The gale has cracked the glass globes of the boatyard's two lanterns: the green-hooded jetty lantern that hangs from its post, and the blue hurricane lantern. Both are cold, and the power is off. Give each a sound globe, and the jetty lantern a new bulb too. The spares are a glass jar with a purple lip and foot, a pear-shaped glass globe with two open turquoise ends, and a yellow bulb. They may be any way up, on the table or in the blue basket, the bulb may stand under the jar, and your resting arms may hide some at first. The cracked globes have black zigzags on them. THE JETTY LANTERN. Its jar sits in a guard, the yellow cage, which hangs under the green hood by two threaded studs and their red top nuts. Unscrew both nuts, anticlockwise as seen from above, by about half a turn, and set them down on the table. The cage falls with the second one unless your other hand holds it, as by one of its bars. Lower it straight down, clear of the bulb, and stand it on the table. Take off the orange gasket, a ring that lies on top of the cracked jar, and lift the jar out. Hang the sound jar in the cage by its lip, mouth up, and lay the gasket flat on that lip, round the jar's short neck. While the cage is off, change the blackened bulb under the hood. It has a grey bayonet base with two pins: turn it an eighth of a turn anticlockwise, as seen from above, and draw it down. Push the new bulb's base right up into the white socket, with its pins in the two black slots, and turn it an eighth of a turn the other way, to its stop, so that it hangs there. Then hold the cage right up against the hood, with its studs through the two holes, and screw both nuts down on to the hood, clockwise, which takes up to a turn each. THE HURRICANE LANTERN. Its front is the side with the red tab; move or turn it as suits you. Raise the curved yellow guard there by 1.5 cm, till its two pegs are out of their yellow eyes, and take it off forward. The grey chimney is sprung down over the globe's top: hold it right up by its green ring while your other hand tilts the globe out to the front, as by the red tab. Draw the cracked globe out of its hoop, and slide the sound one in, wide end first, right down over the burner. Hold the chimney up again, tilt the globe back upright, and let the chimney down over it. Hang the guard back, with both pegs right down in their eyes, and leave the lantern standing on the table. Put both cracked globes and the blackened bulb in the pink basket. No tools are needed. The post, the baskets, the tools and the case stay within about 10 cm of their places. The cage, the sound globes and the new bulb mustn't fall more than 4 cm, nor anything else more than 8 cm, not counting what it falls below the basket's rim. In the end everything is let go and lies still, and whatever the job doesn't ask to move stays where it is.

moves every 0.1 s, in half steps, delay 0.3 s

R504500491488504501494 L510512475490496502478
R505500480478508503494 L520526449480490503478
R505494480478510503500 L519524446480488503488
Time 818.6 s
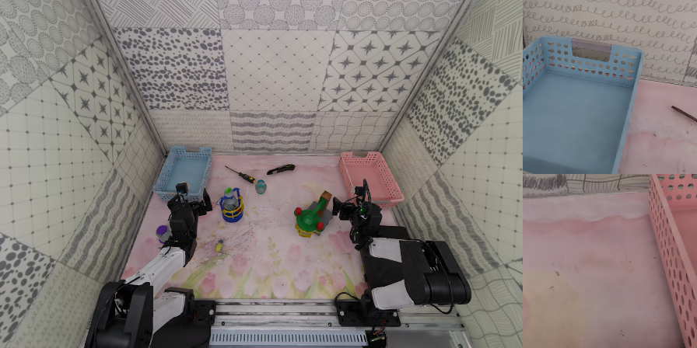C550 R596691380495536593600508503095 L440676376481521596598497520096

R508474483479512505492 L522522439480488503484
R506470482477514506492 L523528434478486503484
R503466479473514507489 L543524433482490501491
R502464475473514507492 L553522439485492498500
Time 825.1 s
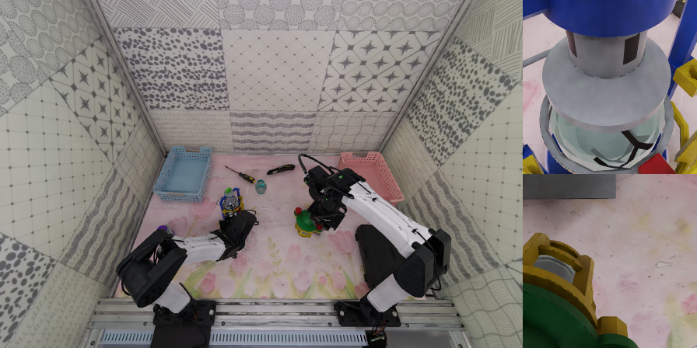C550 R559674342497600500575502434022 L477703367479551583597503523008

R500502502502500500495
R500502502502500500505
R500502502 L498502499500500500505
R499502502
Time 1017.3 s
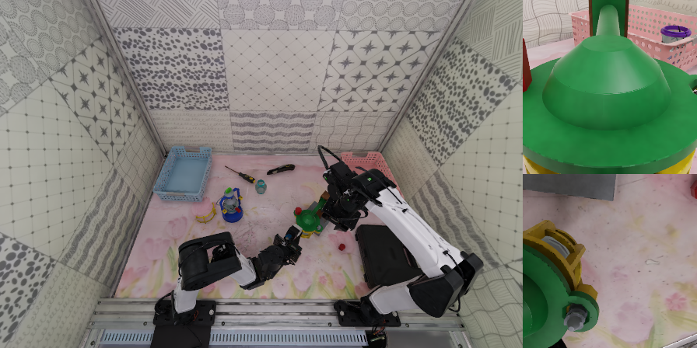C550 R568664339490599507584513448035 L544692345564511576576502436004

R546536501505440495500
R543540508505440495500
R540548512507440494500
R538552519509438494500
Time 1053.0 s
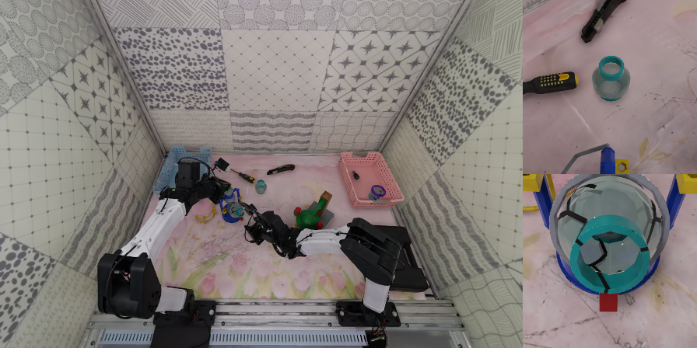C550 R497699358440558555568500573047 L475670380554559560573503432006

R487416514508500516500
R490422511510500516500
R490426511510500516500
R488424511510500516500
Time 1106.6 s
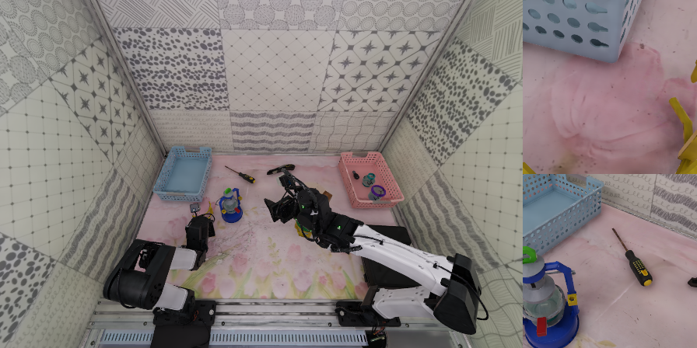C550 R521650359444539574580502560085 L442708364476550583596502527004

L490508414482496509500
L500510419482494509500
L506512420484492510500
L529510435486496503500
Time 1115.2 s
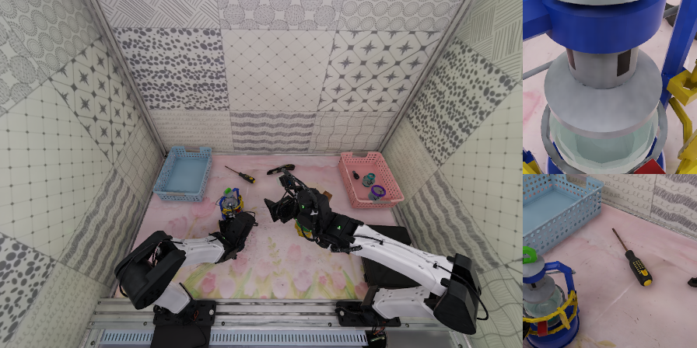C550 R521650359444539574580502560085 L476701367479547586598503522004

L496522493492500500500
L494522493492500500500
L496514491492500502500
L495508487492500502500
L495506487494500500500
L497504488495502497500
L500502492
L502504491
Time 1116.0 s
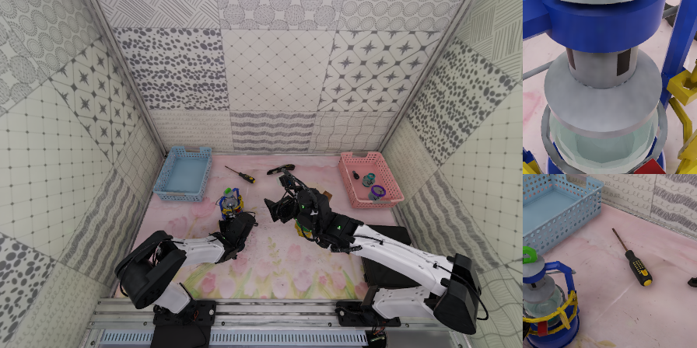C550 R521650359444539574580502560085 L476701366479548585597504522004

L502506493
L500508494
L499512494496502501500
L498516492495502503500
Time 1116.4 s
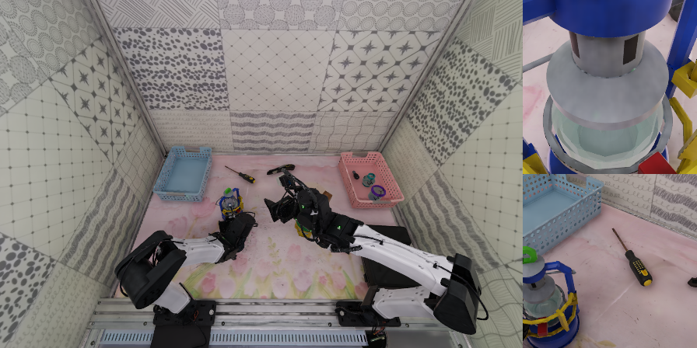C550 R521650359444539574580502560085 L476702366479548585597503522004

L498516492495502503500
L498512492
L498508492
L500508492
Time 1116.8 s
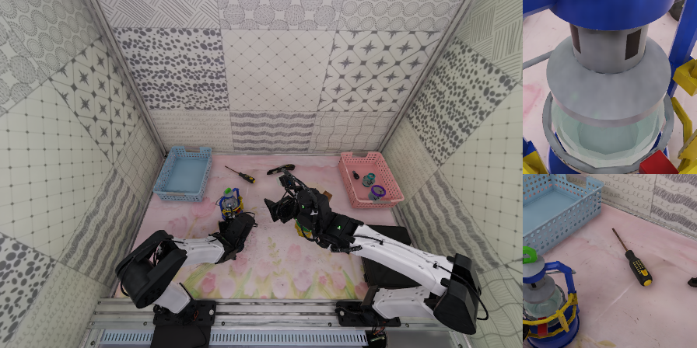C550 R521650359444539574580502560085 L476703366479549585597503522004

L500508492
L498508492
L497508495
L497508495
L497508495
L497506495
L497506495
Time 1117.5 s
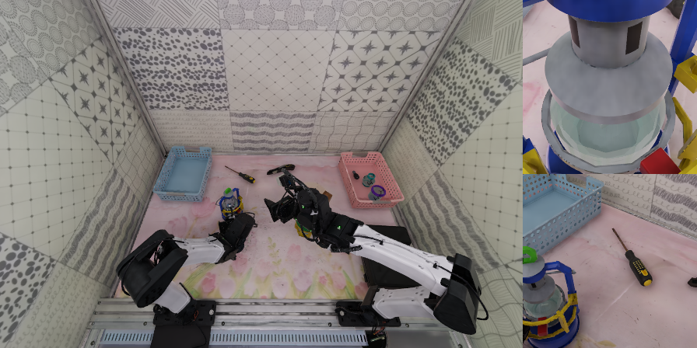C550 R521650359444539574580502560085 L476703366480549585598503522004

L497506495
L497506495
L497506495
L497504495
L497504497
L497502497
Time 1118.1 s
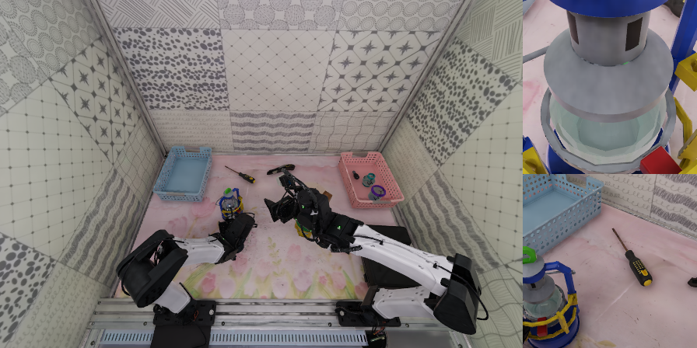C550 R521650359444539574580502560085 L476703366480549585598503522004

L497502497
L497502497
hold
L500500498500500500520
L500502498500500500520
L500498502502500500513
L512478515508498492500
L513476517510498491500
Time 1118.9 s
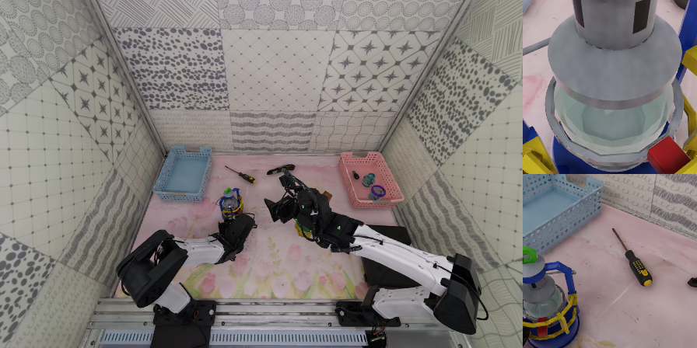C550 R521650359444539574580502560085 L474707363478553582597508521023

L512476515510498491500
L510476516510498491500
L510478516508498492500
L504472484506496499500
L499468455501496506500
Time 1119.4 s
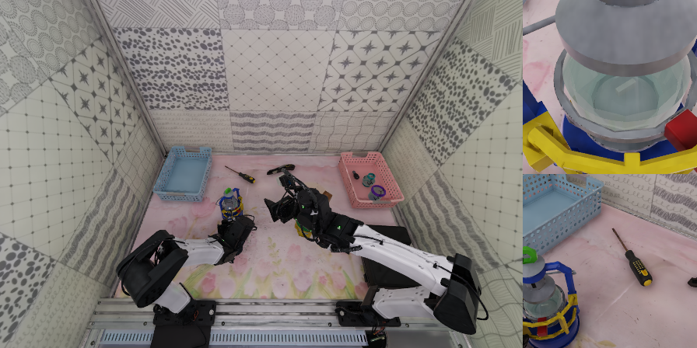C550 R521650359444539574580502560085 L474706363478552582598508521023

L491476449498496509500
L488478445496494509509
L487482441496492509509
L491480442496494509531
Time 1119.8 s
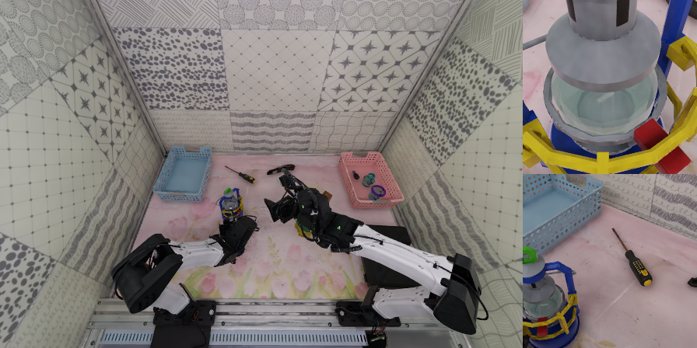C550 R521650359444539574580502560085 L478700360481549585598503519023

L487480448498494509527
L485484458498494507540
L492486461499496502528
L493492473499496502515
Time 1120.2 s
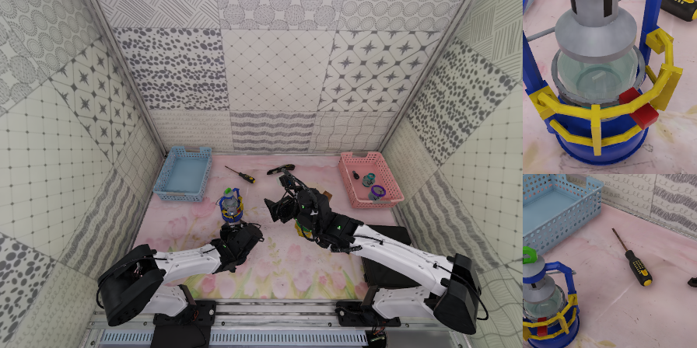C550 R521650359444539574580502560085 L480696353482549585598503520057

L488496485499494504500
L482502492498494507500
L482504494498496509500
L484504496498496509500
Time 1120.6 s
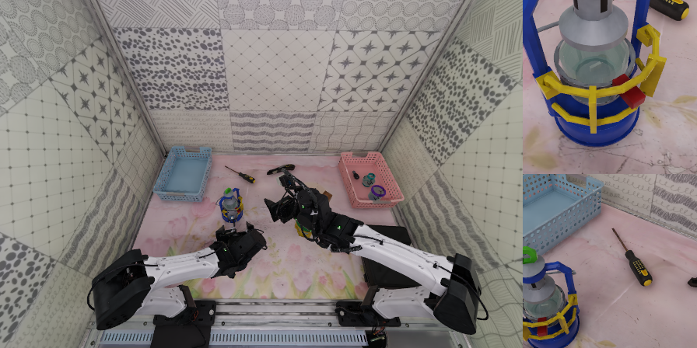C550 R521650359444539574580502560085 L482694349483550585598500520084

L486502495500498508500
L489502497500498506500
L493502498
L495500497
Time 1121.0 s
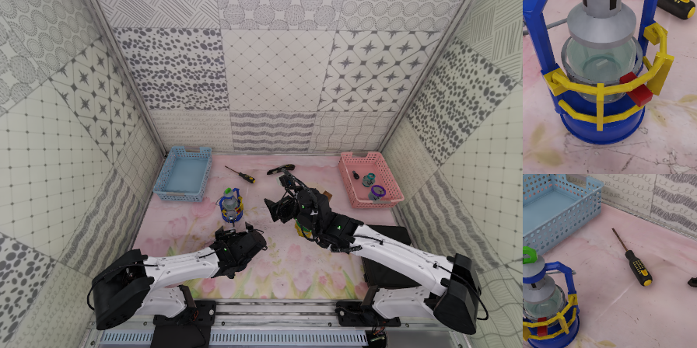C550 R521650359444539574580502560085 L480694349481550584598502521084

hold
hold
hold
hold
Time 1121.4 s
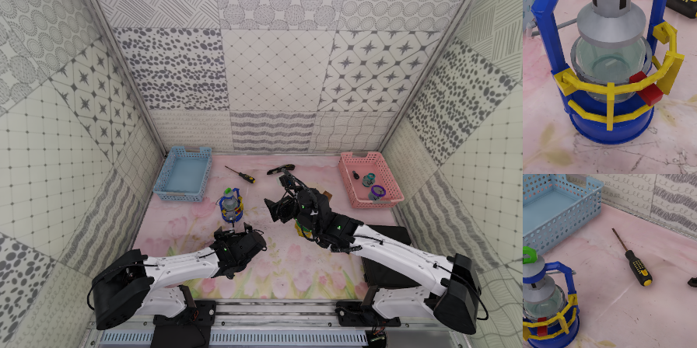C550 R521650359444539574580502560085 L479694348479550584598504522084

hold
hold
hold
hold
